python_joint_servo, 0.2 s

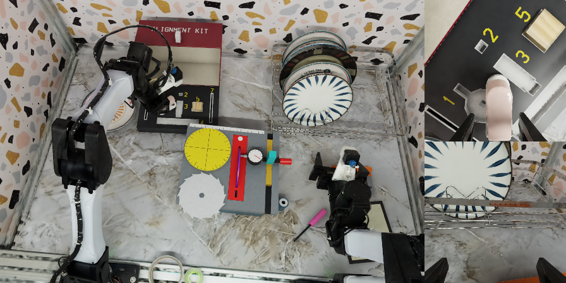R joints 3 88 10 61 8 -1, 351 -310 88, 96 -9 -26, -8 -100 5, 93. L joints -6 133 114 -57 14 41, 500 213 64, 22 -28 -94, -76 -65 1, 47. Camera -7 22 887, 43 2 -90, 8 -100 1
right.servo_j([0.055, 1.535, 0.177, 1.067, 0.137, -0.021])
right.gripper.move(0.093)
left.servo_j([-0.113, 2.322, 1.985, -0.997, 0.247, 0.721])
left.gripper.move(0.047)

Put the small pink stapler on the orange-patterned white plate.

left.servo_j([-0.121, 2.343, 1.984, -0.977, 0.250, 0.710])
left.gripper.move(0.048)
